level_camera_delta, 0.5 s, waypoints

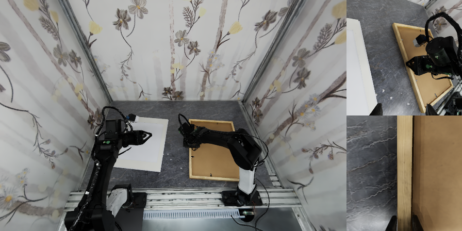R 124 852 461, 3 94 34, 100 0 -7, 13. L -130 637 394, 70 50 51, 70 -61 -36, 44. Camera 880, 1 77 64, 100 -1 0

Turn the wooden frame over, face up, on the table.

R502450501501500511487 L500500500500500500501
